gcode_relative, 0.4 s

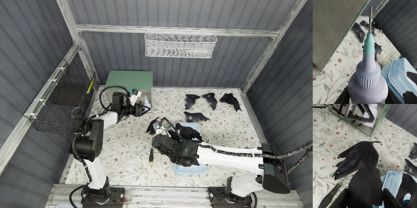R 235 18 189, 77 23 -60, 46 -85 25, 46. L 432 106 149, 34 -88 -33, -63 -47 61, 43. Camera -114 58 877, 62 -1 -78, -1 -100 1

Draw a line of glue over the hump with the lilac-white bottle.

T1 G91 G1 X-1.5 Y17.8 Z-8.1 A3.9 B-4.2 C-4.7 S34.8
T2 G91 G1 X-19.2 Y4.2 Z42.8 A-4.6 B25.3 C4.1 S37.6
